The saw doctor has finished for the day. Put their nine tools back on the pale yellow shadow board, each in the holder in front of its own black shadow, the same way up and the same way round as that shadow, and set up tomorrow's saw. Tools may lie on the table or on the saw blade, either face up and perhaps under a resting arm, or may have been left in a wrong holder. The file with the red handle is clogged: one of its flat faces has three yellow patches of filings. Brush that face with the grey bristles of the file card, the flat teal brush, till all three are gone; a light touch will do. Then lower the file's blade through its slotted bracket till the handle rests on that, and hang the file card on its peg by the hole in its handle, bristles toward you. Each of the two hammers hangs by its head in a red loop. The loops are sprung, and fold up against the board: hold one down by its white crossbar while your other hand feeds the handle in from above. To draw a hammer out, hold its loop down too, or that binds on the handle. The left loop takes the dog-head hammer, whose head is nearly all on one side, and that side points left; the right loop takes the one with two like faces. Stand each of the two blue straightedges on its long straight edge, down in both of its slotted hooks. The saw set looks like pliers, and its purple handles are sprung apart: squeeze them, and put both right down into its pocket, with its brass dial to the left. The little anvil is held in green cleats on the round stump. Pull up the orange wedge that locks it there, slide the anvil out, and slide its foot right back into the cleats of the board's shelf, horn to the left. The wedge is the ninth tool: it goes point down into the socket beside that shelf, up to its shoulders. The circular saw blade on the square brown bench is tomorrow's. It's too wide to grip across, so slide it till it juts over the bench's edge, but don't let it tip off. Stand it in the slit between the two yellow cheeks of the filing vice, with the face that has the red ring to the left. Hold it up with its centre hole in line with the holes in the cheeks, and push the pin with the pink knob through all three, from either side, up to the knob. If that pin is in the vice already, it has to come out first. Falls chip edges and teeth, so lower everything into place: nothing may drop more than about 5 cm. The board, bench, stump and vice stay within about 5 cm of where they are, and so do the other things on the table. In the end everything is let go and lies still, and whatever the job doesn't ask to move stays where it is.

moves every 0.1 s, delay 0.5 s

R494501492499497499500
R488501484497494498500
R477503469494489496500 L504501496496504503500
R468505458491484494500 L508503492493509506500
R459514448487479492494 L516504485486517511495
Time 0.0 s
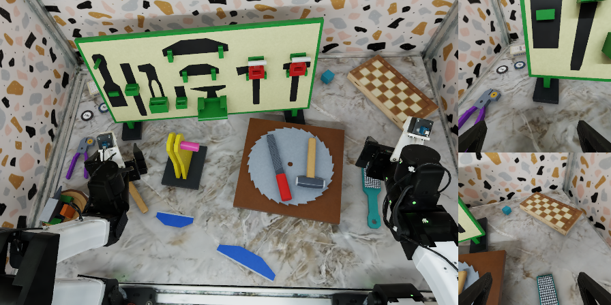C564 R575668331519548586596508474093 L410691344475533591597510523092

R457522443484477490494 L522505479482523515495
R455529442482476488493 L528512473475529519491
R458531442481477487500 L530518469471532521494
R460531446482478486495 L534521467467535523493
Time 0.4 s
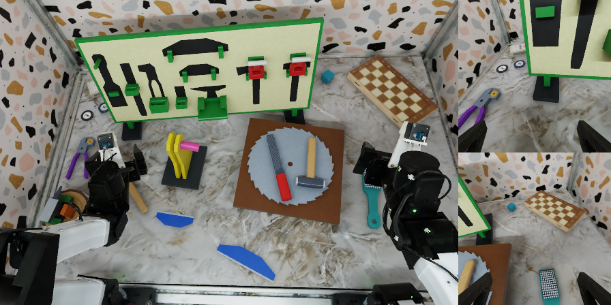C564 R570667326514548587598507481093 L411691344476535591597512522092

R462527449484479487500 L536520465467537524500
R461522455486480488495 L535520462466538524494
R460522459486480488500 L533520459466538525500
R457523464487480489495 L531518458466538525494
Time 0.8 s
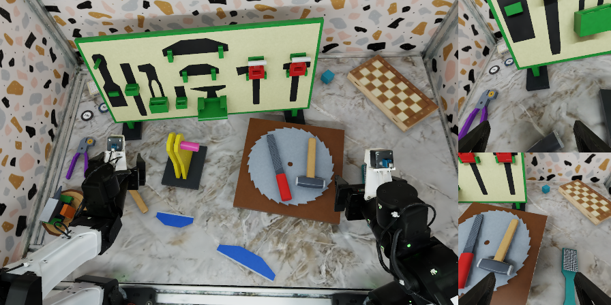C564 R551669310490556582599500511085 L415690338488544589596527500084

R454524466487479490500 L530517457466537525500
R449525469487477492494 L527518456466536525494
R442524470486475494500 L524517454466536525500
R440523476487474497500 L520514454467535525494
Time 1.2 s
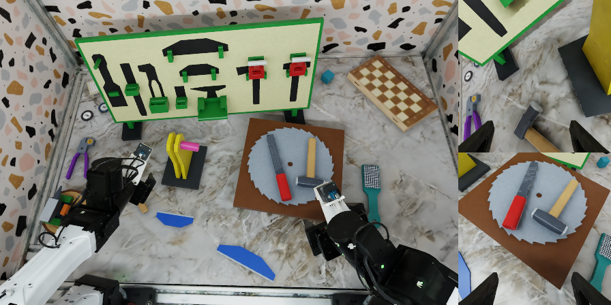C564 R534679293474573563589493544079 L425693330503567574580542458076

R439523479488474498500 L519511455468534526500
R448517486490477501500 L516509457469533525500
R455513489492480501500 L513508458471531524500
R470504493496486503500 L506505464475525521500
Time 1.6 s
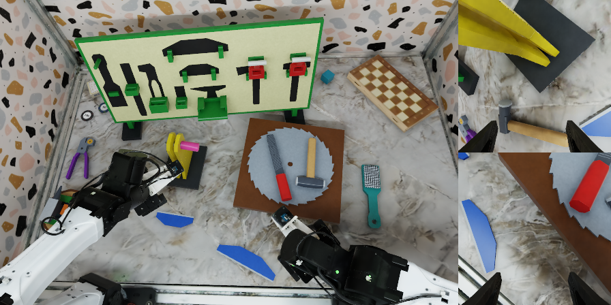C564 R520691282474587543574489567072 L437697320507587548546540421069

R481498496498491503500 L503502469480520518500
R490494498500495503500 L497499478486512512500
R493495499500497502500 L493498484491507508500
R494495499 L491497489494503505500
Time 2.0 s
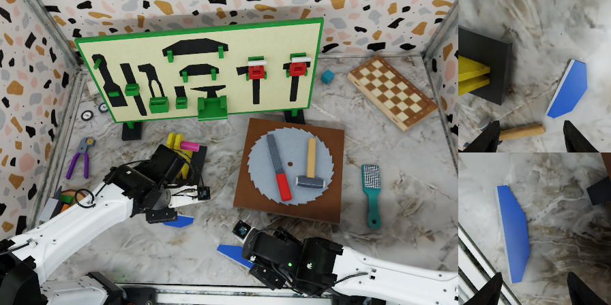C564 R505701276474594523556495583071 L446700310497598520505520402064

R495495500 L493497491496502504500
R496496500 L494497492496501504500
R497497500 L494497493497501504500
L496497494497501503500
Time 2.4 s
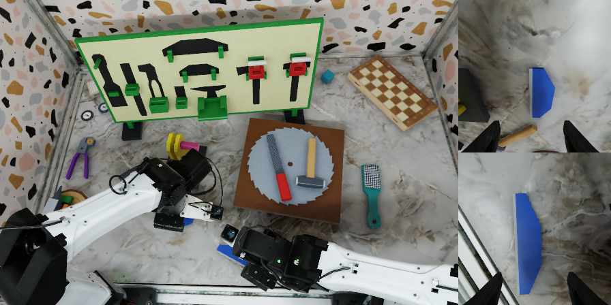C564 R501703276471594519550498587071 L450702304486599507484504401064

L498498496
L499499498
R501501499
R501501499
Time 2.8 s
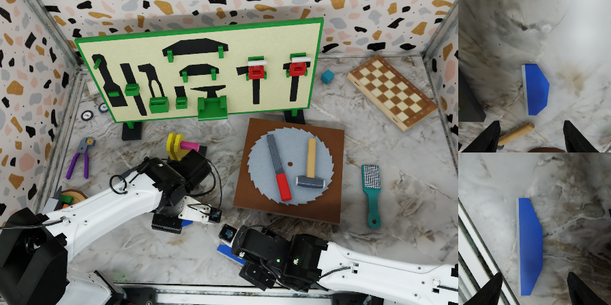C564 R499701276469593519548499587071 L449702303484599505483502401064

hold
R502501500
R501501500
hold
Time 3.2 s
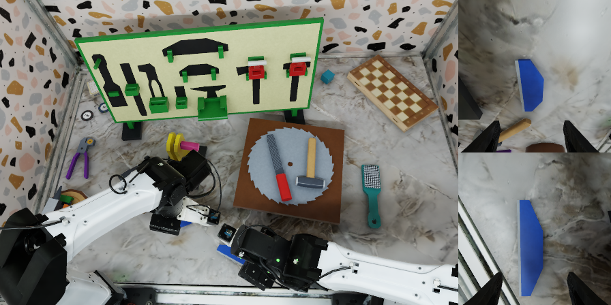C564 R499701276468593519548499588071 L448701302482598503482499402064

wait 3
R498512500 L500511501
R494523499499500499500 L499522502501499500500
R492532499 L497530502
R491535499500499500500 L495534502
R491528501 L496529503
R489521503501500503500 L498524504
R492511503501500504500 L497515504503499499500
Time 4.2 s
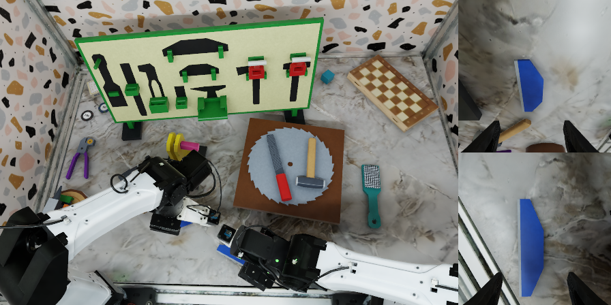C564 R498703276470594518548499588071 L448703302482598503482499402064

R495506502501500503500 L497509503
R499503501 L496506502
R501504500 L496505500
R503504500 L495505499
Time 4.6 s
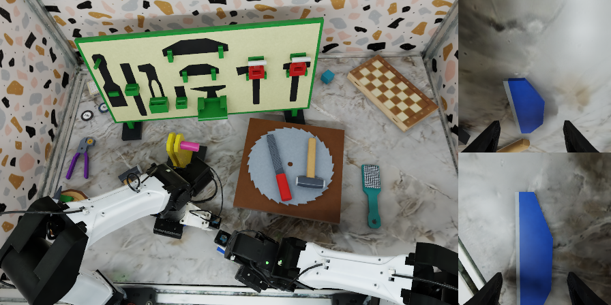C564 R496713275472595517547498588071 L448712301481598502481498402064

R503504499 L494504498
R503504499 L495503498
R503503500 L496502499
R503503499 L496502499
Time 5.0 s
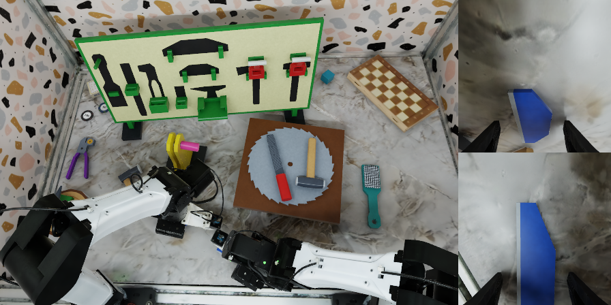C564 R495714276470594517547499588071 L448713303482598504481501402064

R504503499 L496502499
R504503499 L496502499
R504503499499500499460 L496502499500499501460
R504503499499500499460 L496502499500500501460
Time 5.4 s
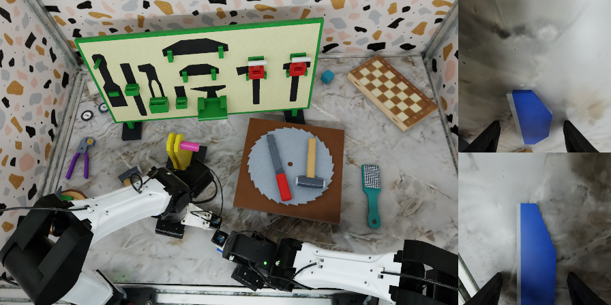C564 R494714276469593518547499588071 L448713302482598504481501402064

R505503500500501498460 L498501500500500500460
R505503500500501498462 L499501501501500500467
R505503501500501498462 L499501501501499500467
R505503501500500498462 L499501502501499500467
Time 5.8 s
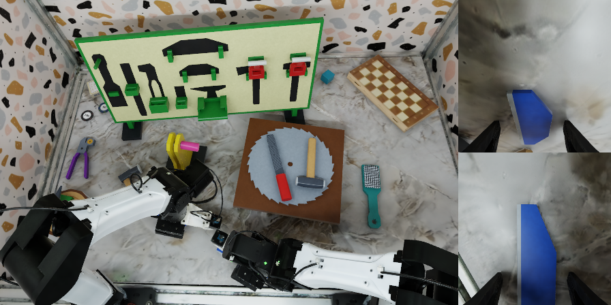C564 R494714276468593517547500588061 L447714302481598504482500402055

R504492501 L500490502
R503481501 L502480503501500499490
R502470500 L503470503
R499461502 L504461504
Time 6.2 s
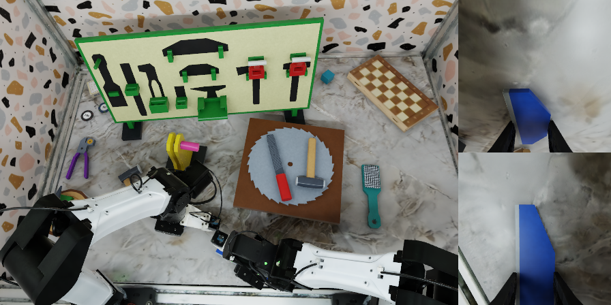C564 R494714275468593516546500589039 L447714302481598503481499402033

R495465503502500502490 L503467502
R494475503502500503490 L500478498
R496485503502500502490 L498488496
R496487503502500503490 L499491497
R493486504502500504490 L501491499
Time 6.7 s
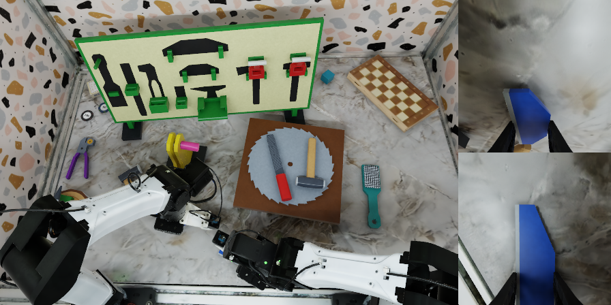C564 R496710275472595515546500589039 L448709303481598504481500402033

R492486504502500504490 L502492500
R492487504502500504490 L502493501
R493490504502500503490 L502496501
R496494503 L501499500
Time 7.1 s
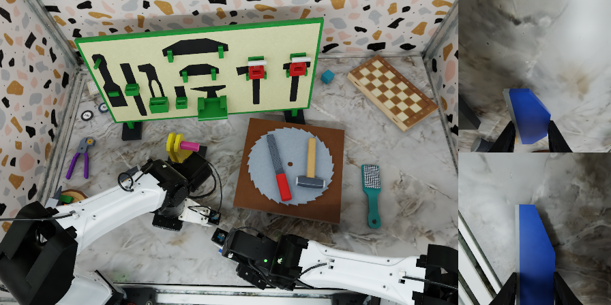C564 R496708275472595515546500589039 L447706303481598503481500402033

R498498502
hold
hold
hold
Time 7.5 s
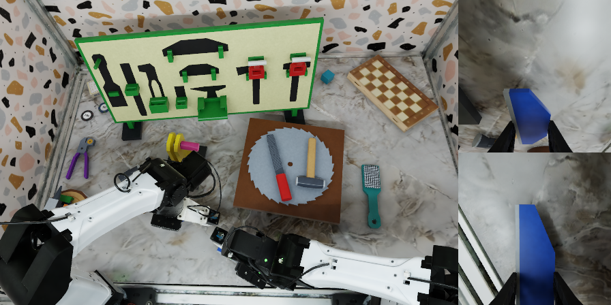C564 R495705275470594516546500589039 L447704303481598504481500402033

L508493505504495498490
L514486510507489496490
L526471521513478492490
L535461528518469488490
L538454536522458483490
L537453540524450480490
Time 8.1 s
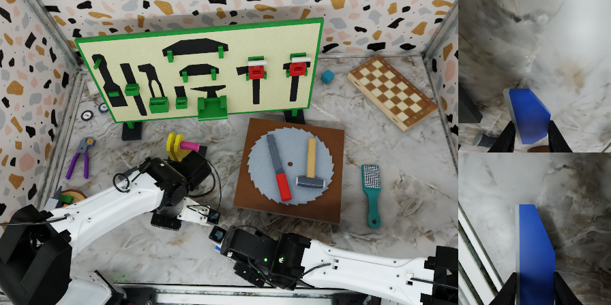C564 R494704276469594517546499589039 L447703303481598504482500402033

L532454542524444476490
L531455545524442472490
L527459547523442468490
L527460551524443465490
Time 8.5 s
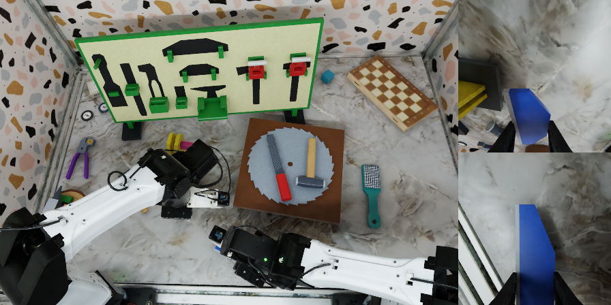C564 R494704276469594517546499589039 L456694310489598514502514401033

L525462554523444461490
L524461557523445458490
L520463559523447454490
L517464561523448452490
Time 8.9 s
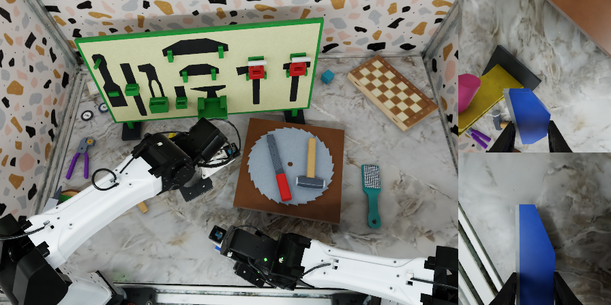C564 R494704276469594517546499589039 L466679321501594533553528420033

L511466563522450449490
L508467564522452446490
L504470564522456444490
L500475562522458442490
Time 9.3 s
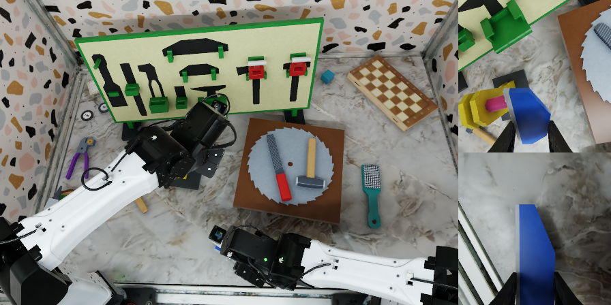C564 R494704276469594517546499589039 L473668332510584553592512463033

L496479561521462440490
L493478561522465438490
L488479558522470439490
L484479554522474441490
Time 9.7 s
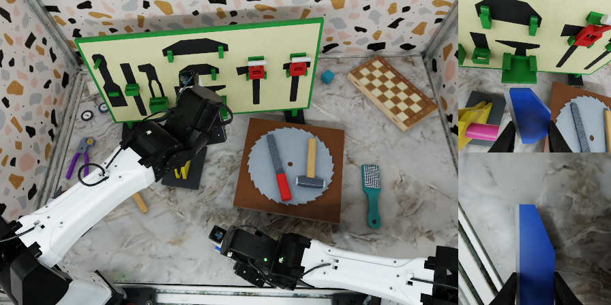C564 R494704276469594517546499589039 L476658347516567572595469507033

L484482544520480449490
L486484535518485457490
L494486523514492470490
L499488514511496481490
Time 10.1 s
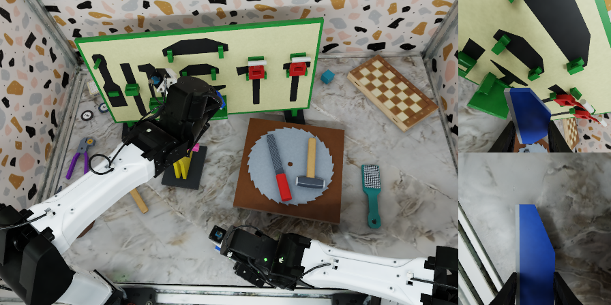C564 R494704276469594517546499589039 L474655362516548586558425531033

L502491509508499489490
L502496507506499493490
L502499506504500495490
L501501506504500496490
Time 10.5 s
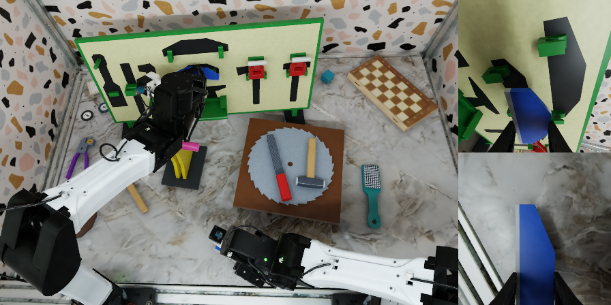C564 R494704276469594517546499589039 L468653374513530594513405529033

L501501505503500497490
L500500504503500498490
L500496503503500499490
L500494502
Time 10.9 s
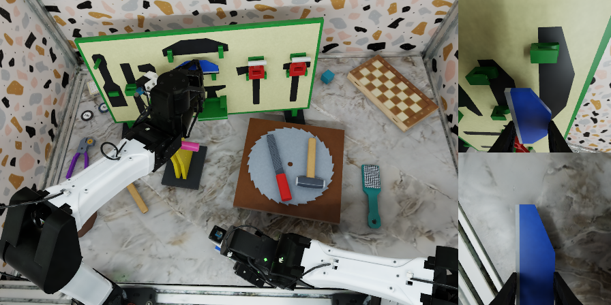C564 R494704276469594517546499589039 L468650375514525596502403525033

L500496501
hold
hold
hold
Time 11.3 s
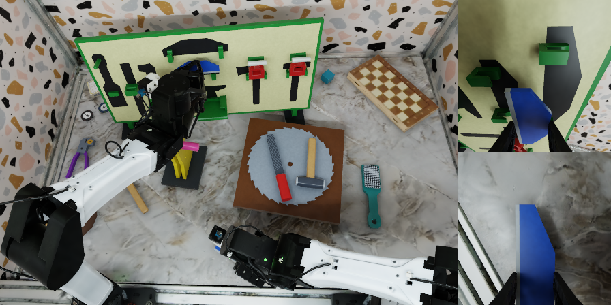C564 R494704276469594517546499589039 L469652377514523596500403523033

hold
L498500505500500500490
L495499510501499500490
L496499510
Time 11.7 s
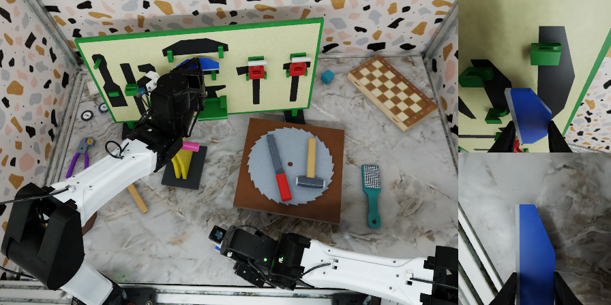C564 R494704276469594517546499589039 L469650377514521597499402521033

L499494507
L502490508503501499490
L502488511504501499490
L502492511504500499490
L501496508
L502499503
L502500501
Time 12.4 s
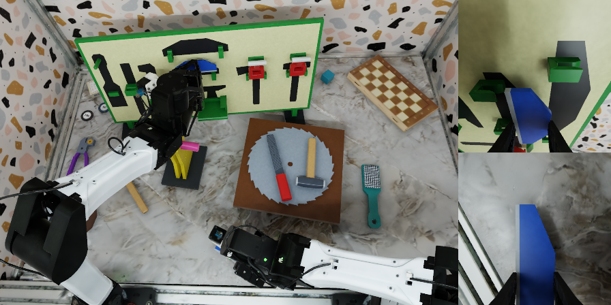C564 R494704276469594517546499589039 L467654379513523596499403523033

L501503499
L501510498
L501515497
L501515498
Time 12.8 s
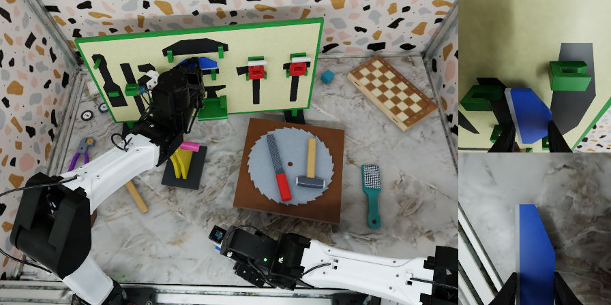C564 R494704276469594517546499589039 L467655381513522597499403522033

L502513499
L502510500
L502507499
L501506498
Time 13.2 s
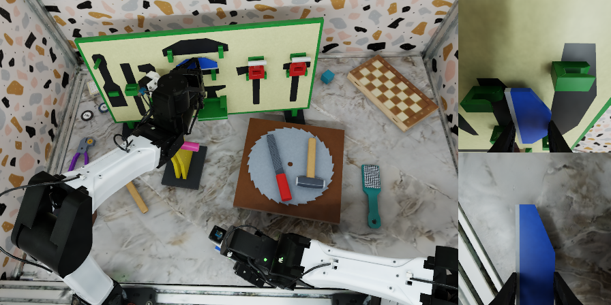C564 R494704276469594517546499589039 L467656381513520597498402520033

L502506497
L502505496
L502503497
L501502498
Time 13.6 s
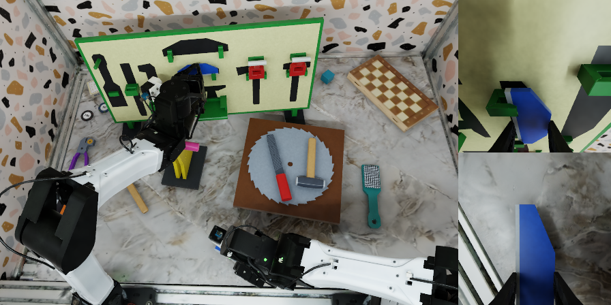C564 R494704276469594517546499589040 L467660381514520597498402520033

L501501498
L502501498
L502501498
hold
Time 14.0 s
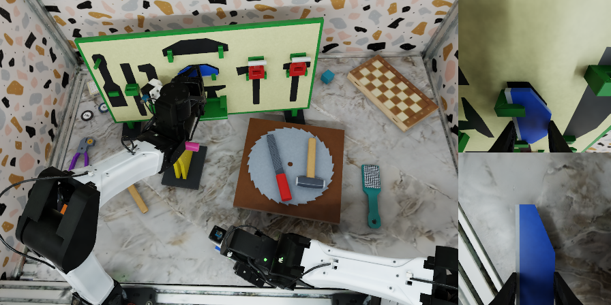C564 R494704276469594517546499589040 L467661381514520597498402520033

hold
hold
hold
hold
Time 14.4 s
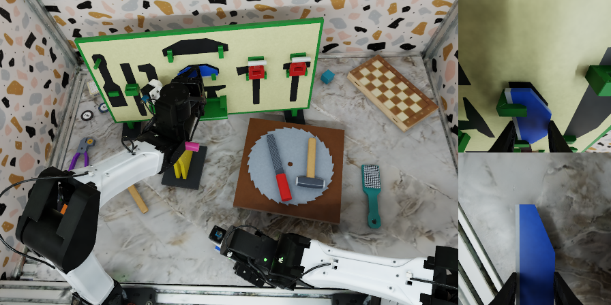C564 R494704276469594517546499589040 L467661381514519597498402520033

hold
L501500499500501500517
L501500500500501500517
L501500500500501500516
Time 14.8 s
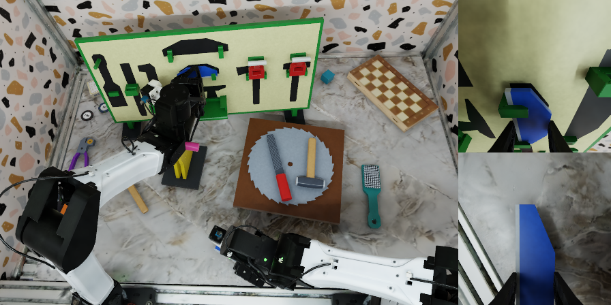C564 R494704276469594517546499589040 L466662381513519597498402520033

hold
hold
hold
hold
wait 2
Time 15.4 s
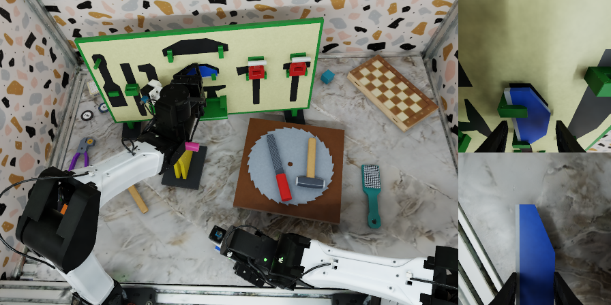C564 R494704276469594517546499589040 L466662381513519597498402519049

hold
R498492507503499500490 L499498489
R496485515506498499490 L497496478
R492472530511496498490 L488494465498498501500
R492464542516495496490 L480488458497497502500
R492458554520494493490 L459490456492492505500
R493456559523492490490 L443493456488489507500
R493457563525491488490 L432502455483486511500
R494458564526490487490 L425512453479483514500
R494459564527490487490 L425523450475482517500
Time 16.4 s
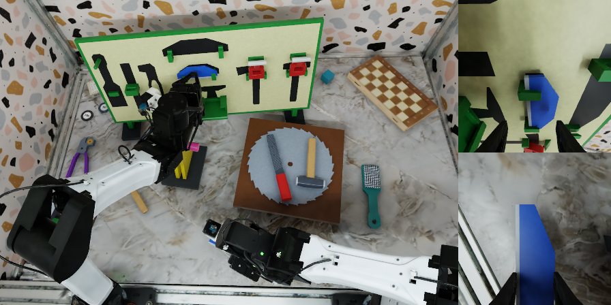C564 R490698281467592522545495589039 L465663374514522597500402522049

R492458565528489488490 L427530445472482519500
R490457566528489488490 L427533442471482521500
R486455569529489489490 L427533439470482522500
R483454571530490490490 L429534436469481524500
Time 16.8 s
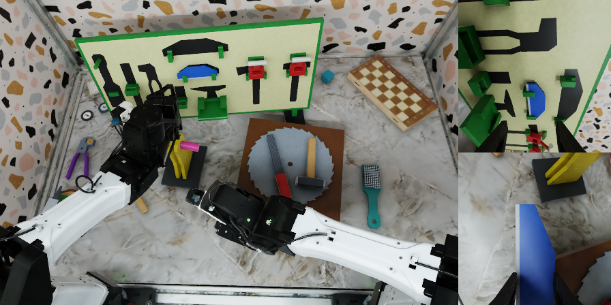C564 R484680304468584543538470587039 L447657359503531595503405530049

R481453572530490491490 L430534433468481526500
R480453572530490492490 L432537430466481530505
R478452573531489493490 L433537427465481532505
R478452574532489493490 L438538426464482536500
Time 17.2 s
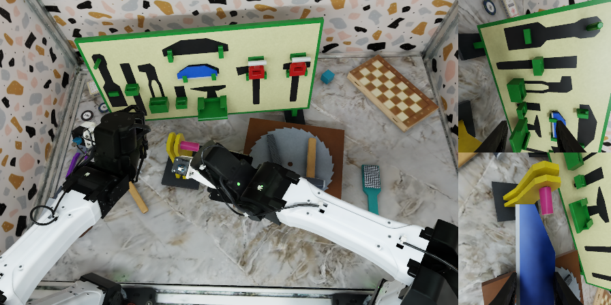C564 R481668322470575559527448581039 L429661348484547587511413548049

R476452574532489493490 L443537425463483538500
R476455569531489494490 L455536431464486539500
R476459564530489495490 L465533437466488539500
R479467549525489496490 L478525451472491534500
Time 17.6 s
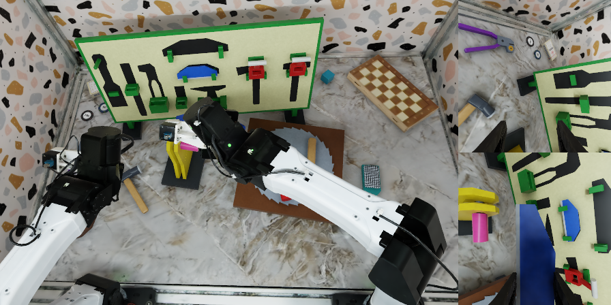C564 R476656345470560574515426566040 L410671332458561568519433572052

R481472539521491497490 L488516463480494529500
R487479521514493498490 L491501477490496521500
R490483509509495500490 L491492484496497514500
R494487502506496501490 L491486488500497510500
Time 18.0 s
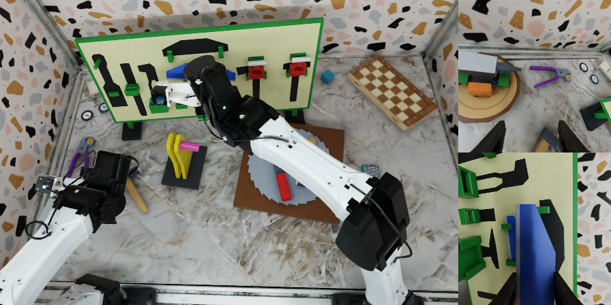C564 R470643372466537587502408540040 L395688311427559535525475594054

R495489501504497502490 L492487490499498509500
R496491502504498502490 L493488491498499508500
R497492502503499502490 L493489492497500507500
R498493502503499502490 L494491493496500506500
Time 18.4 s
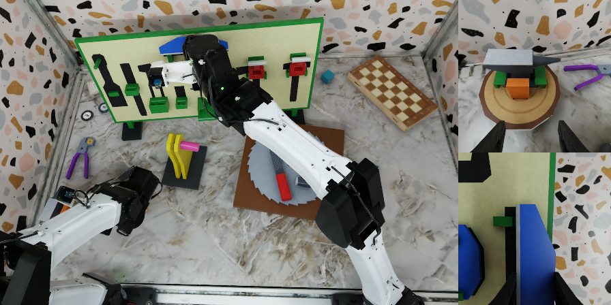C564 R467639382463527589496404528040 L394695305417550525525495597054

R499495502 L496494494497500505500
R499499501 L497496495497500503500
L499498497
R501503501
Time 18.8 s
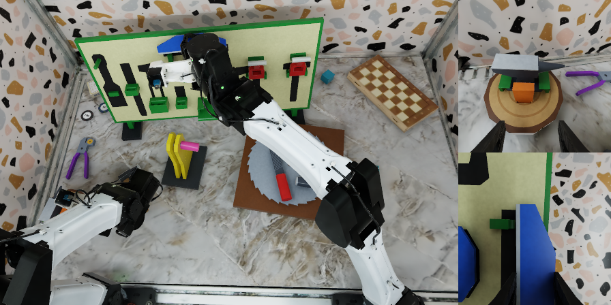C564 R466638382461525589495403525040 L393694304415546524523493597054

R501503501
R501503501
R500503500
R500503500
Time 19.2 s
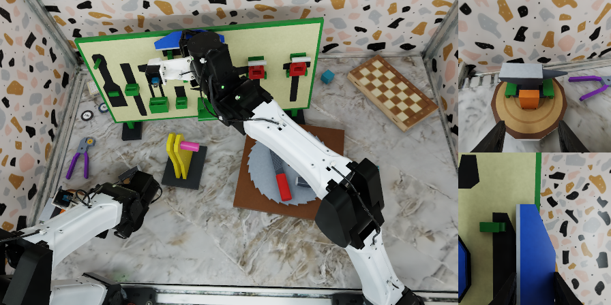C564 R466636382460522589496403522040 L392692302412543523524497597054

R500502499
R500502499
hold
hold
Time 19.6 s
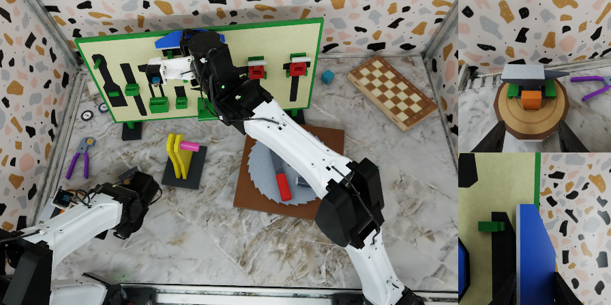C564 R466636383460522589496403522040 L391691302412542522524498597054

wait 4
R503498501500500501490 L492504502
R506494502500501502490 L484508503
R505493502 L477511503500501498500
R505492501 L475512503
R503494505 L481510508
R502496508 L486509511499503500500
R502498509 L492506510500503500500
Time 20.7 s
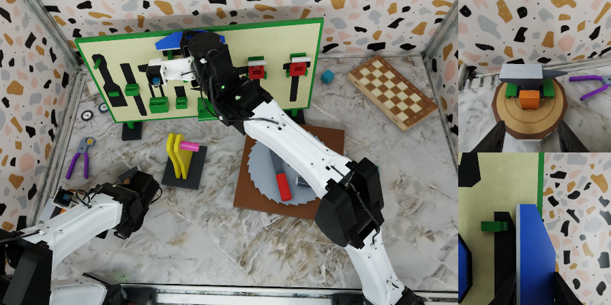C564 R466637383460523589496403523040 L391692303412543523524497597054

R501500508 L495504506
R501503504 L498504503
R499503501 L498504501
R499506500 L498504499
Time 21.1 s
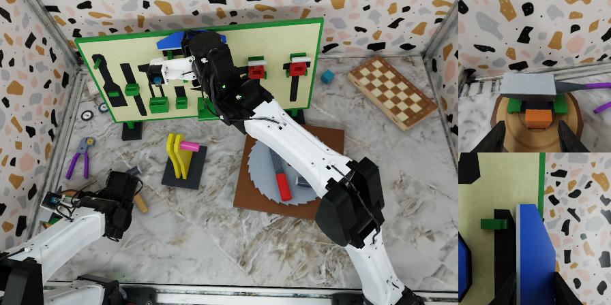C564 R467637384460523589496403523040 L383695303413543522523498597054

R500506499 L498504498
R500502498502500503490 L498503498
R502503497502500503490 L499502499
R503505498
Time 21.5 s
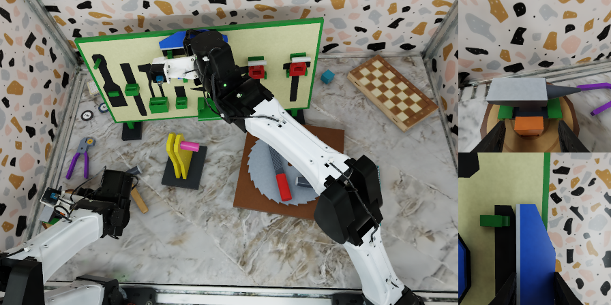C564 R467640385461523589496403524040 L383695304413543523525499597054

R503504500
R505500501
R505501500
R506502499
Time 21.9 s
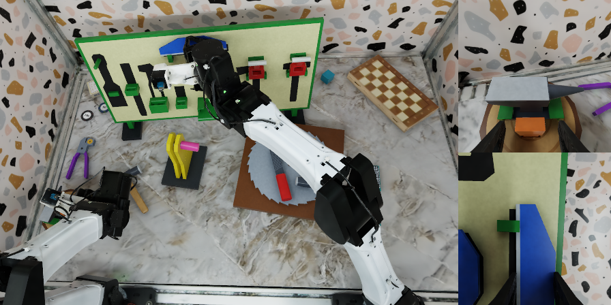C564 R466644385459522589496403523040 L382696304413543523525499597054

R506501499
R506501499
R506501499
R506501499
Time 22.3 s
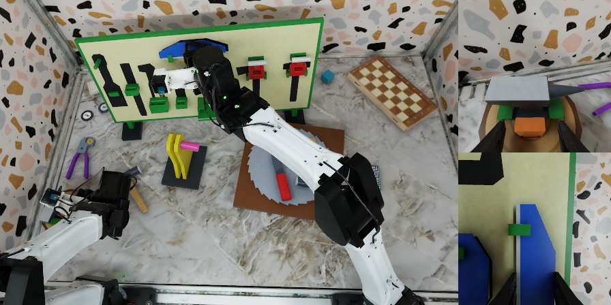C564 R466646384459521589497402522040 L382697304413544523525498597054

R506501499
R506501499
R505501499
R504501499
